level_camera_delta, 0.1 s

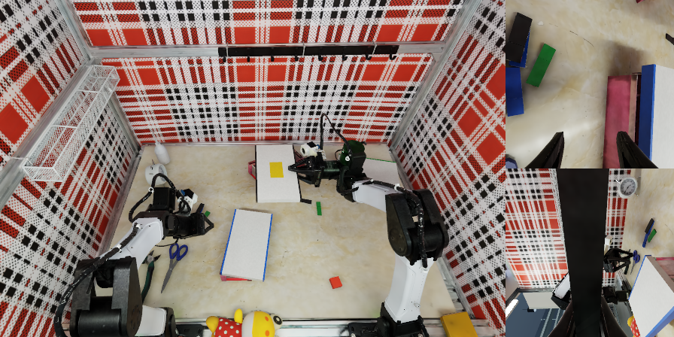R 116 656 530, -100 0 -1, 0 100 -3, 16. L -168 805 414, 51 79 36, 86 -51 -9, 49. Camera 890, -1 77 63, 100 1 0

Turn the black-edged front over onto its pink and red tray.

R500500500500500500484 L550463540502495458510
